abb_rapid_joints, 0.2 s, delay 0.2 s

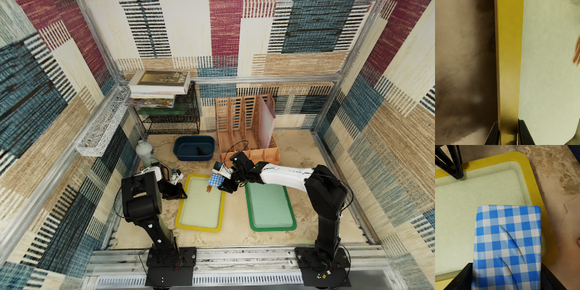R joints 47 110 76 -16 -17 -16, 300 94 88, 17 65 -74, 94 -33 -7, 59. L joints 16 97 51 -50 30 23, 258 291 24, 4 -51 -86, -10 -86 50, 15. Camera -160 91 882, 66 3 -75, 1 -100 -3
T_ROB_R: MoveAbsJ [47.5,110.2,75.8,-16.1,-17.5,-16.0], vmax, fine, tool0;
T_ROB_R: g_MoveTo 59.3;
T_ROB_L: MoveAbsJ [15.7,96.7,51.3,-50.1,30.3,22.7], vmax, fine, tool0;
T_ROB_L: g_MoveTo 15.3;

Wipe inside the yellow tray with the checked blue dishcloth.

T_ROB_R: MoveAbsJ [46.6,110.4,75.9,-15.8,-17.1,-15.5], vmax, fine, tool0;
T_ROB_R: g_MoveTo 18.5;
T_ROB_L: g_MoveTo 0.0;
